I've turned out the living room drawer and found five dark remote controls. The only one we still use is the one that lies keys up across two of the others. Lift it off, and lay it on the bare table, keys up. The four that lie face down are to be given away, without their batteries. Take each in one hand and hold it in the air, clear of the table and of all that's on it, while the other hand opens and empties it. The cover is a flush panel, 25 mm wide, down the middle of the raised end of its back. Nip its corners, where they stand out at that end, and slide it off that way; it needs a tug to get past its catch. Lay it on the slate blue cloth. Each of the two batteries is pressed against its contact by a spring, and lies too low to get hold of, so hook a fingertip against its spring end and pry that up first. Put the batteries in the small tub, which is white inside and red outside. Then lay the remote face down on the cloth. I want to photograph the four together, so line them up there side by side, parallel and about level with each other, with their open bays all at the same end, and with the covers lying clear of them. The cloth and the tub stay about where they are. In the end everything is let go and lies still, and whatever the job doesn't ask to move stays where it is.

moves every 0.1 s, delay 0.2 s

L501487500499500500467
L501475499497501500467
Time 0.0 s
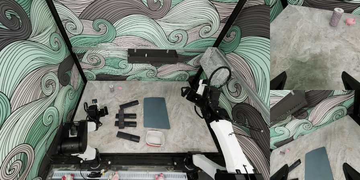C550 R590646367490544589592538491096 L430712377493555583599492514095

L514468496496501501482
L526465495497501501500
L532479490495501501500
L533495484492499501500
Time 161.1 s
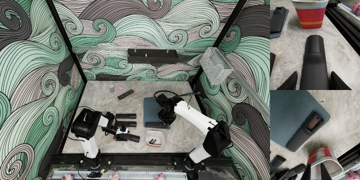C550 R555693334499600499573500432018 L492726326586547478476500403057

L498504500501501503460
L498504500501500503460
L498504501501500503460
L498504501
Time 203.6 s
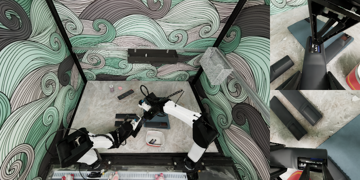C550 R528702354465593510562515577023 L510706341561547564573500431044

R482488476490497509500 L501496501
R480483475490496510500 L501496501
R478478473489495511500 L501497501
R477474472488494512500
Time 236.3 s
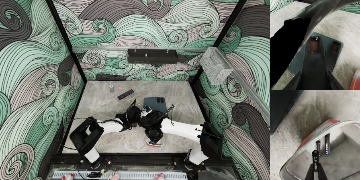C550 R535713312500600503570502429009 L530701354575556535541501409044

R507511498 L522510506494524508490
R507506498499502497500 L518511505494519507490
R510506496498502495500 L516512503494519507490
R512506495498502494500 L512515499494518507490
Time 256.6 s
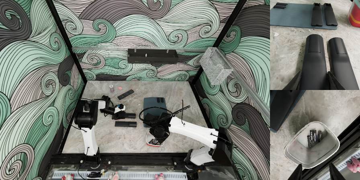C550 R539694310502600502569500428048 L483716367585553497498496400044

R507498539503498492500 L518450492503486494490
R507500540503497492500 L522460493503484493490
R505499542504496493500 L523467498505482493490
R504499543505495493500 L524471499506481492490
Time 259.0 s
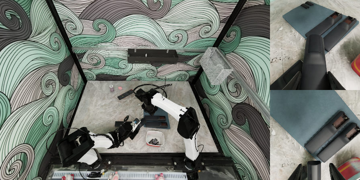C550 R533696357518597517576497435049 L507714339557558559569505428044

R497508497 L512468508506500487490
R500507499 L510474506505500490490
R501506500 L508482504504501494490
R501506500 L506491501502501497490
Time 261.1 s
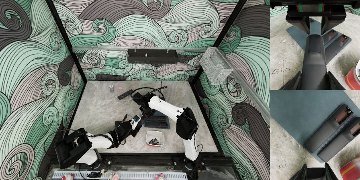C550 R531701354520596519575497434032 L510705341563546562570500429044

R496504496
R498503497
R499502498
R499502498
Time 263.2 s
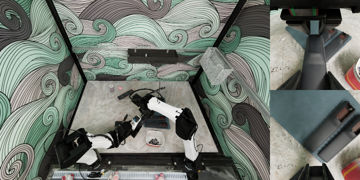C550 R530702353520596519574498433024 L510706341563548561570500429044

R499500499499500501495 L501497502
R499500499499500501506 L501497502
L501497502
L501497502
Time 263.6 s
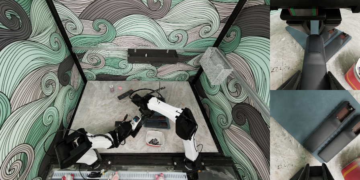C550 R530702353520596519574498433023 L510706341563548561570500429044

L501497502
L501497502
L501497502
L501497502
L501497502
L501497501
L501497501
L500497501
L500497501
L500497501
R502496502 L501497501
R505494505 L501497501
R508491508 L500497501
R511489511 L500498501
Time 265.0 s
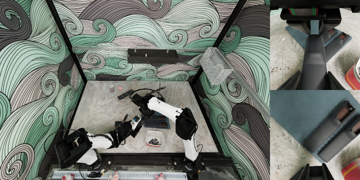C550 R530702354520596518574498433023 L510706341563548562570500429044

R514487512
R516485514
R518486515502500497500 L500501498
R519486516503500496500 L500503498
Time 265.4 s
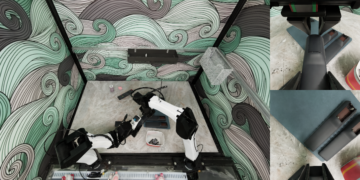C550 R530700355516597516575498434023 L510705342563546563571500429044

R520488516504501496500 L499505497
R521489518505501495500 L498507497498501502490
R521489518506501495500 L497507496498501502490
R521489518506501494500 L498507496498501502490
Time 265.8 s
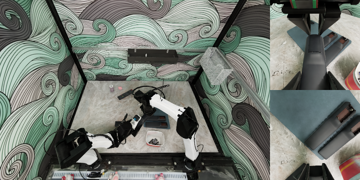C550 R531699355514598514576498435023 L511704342563544563571500429044

R521489518507501494500 L498507496498501502490
R521489518507502493500 L498507496498501502490
R521489517507502493500 L497507497498501502490
R521489518507502493500 L497507497498501502490
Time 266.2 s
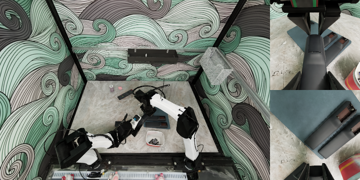C550 R531699355513598513576498435023 L511704342563544563571500429044

R520491517507502493500 L497508497498501503490
R519492517508502493500 L497509496498501503490
R518493517508502493500 L497509496497501503490
R518493517508502493500 L496509496497500503490
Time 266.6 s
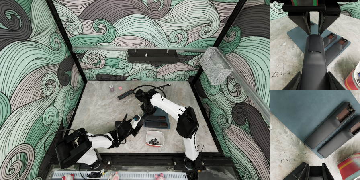C550 R531698355513598512576498436023 L511703342564543563570500429044

R518493516508502493500 L496509496497500503490
R517493516509502493500 L496509497497500503490
R517493516509502493500 L496509497497500503490
R517493516509502493500 L496509497497500503490
R517493516509502493500 L496509496497500503490
R516493516509502493500 L496509497497500503490
R516493515509502493500 L496509497497500503490
R515493515509502493500 L496509497497500503490
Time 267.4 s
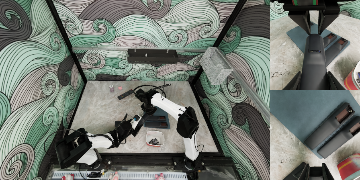C550 R532698356513598511577497436023 L511703342564543563570500429044

R515494515509502493500 L496509497498500503490
R514494514508502493500 L496509497498500503490
R513494514508502493500 L496510497498500503490
R513494513508502493500 L496510497498500503490
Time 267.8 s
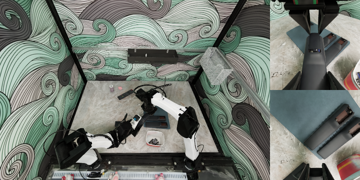C550 R532698356513598512577497436023 L511703342565543563570500429044

R512495512508502494500 L496510498498500503490
R511495512508502494500 L496510498498500503490
R511495511507502495500 L496510497498500503490
R509495511507502495500 L496510498498499503490
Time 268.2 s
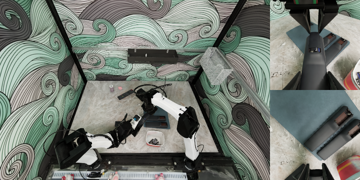C550 R533698356515598513577497436023 L512703342565543563570499428044

R509495510506502496500 L496509498498499503490
R496498500 L498504500
R483500489498497504500 L501497502
R479502486497497505500 L502495503
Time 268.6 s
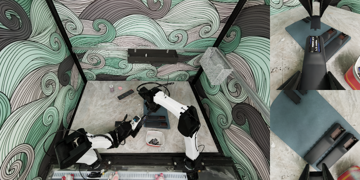C550 R541696363525595520573496431023 L510706340563548561570500428044

R483502488497498505500 L502495503
R489502492497500505500 L502495503
R495502496497500504500 L502495503
R497502497497500503500 L502495503
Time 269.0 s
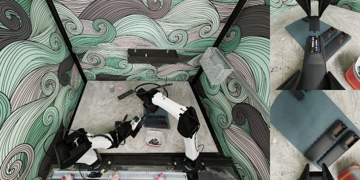C550 R537696360522595521575497434023 L510706340563548561570500428044

R499502499 L501496503
L501497502
L501499502
hold
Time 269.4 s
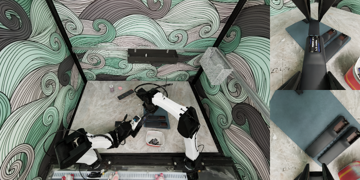C550 R536696359519596518575498434023 L510705341563546562570500428044

hold
R506499506
R512497511
R515496515
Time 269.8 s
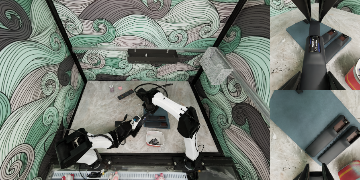C550 R536696359519596518575498434023 L510705341563546562570500429044

R515495516
R511499523502494499500
R508505530503488497500
R508511539504483496500
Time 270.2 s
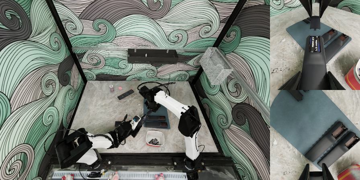C550 R541695364519596518575498434023 L510706341563546562570500429044

R508516547505480495500
R507519543504482495500
R507521545504481494500
R507519547505479494500
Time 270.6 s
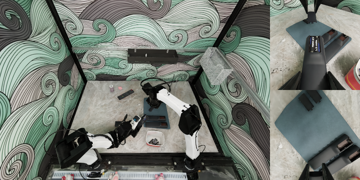C550 R544697374517596523584499445023 L510705341563546562570500429044

R505516544506481495500
R507517546506481495500
R507518549507480495500
R505517545506482496500
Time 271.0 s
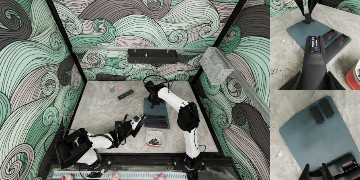C550 R548701384514595529592498460023 L510705341563546562570500429044

R506518547507481497500
R504518549507480497500
R502516545506481498500
R501519545506481499500
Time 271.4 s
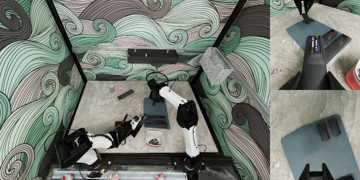C550 R552705396512593535597497476023 L510705341563546562570500429044

R500521541506481499500
R499521539506482500500
R497518532505486500500
R495518525505489501500
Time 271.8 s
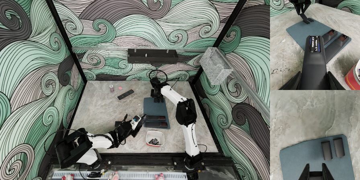C550 R555710407507591540600496492023 L510705341563546562570500429044

R494518519504492501500
R494520516504494501500
R497524512502496501500
R499527510501497501500
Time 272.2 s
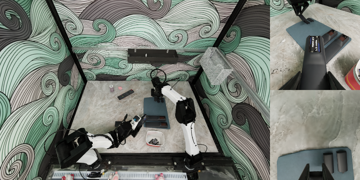C550 R554711411503590544600496500023 L510705341563546562570500429044

R500527509
R500526509501497500500
R499525509501497500500
R499523508
